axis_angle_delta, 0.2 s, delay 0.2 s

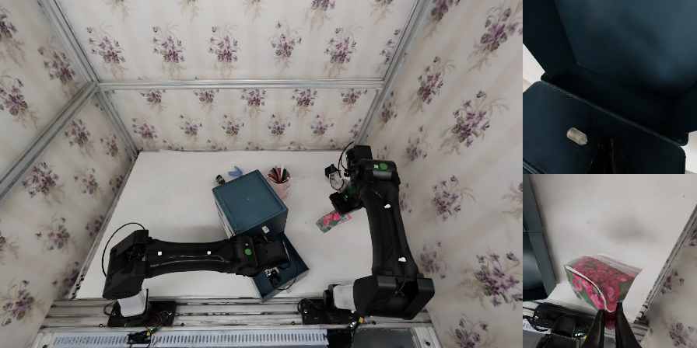R 244 -329 244, 22 -3 -97, 37 -92 11, 8. L 184 -62 114, 63 -7 -77, -43 79 -43, 0. Camera -140 -69 866, 65 -1 -76, -1 -100 0

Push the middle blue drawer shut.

right position: 0.0 0.0 0.0; rotation: 0.47 -0.36 -0.81 0.1; gripper: 0.0
left position: 0.6 0.5 1.0; rotation: -0.62 -0.67 0.42 2.3
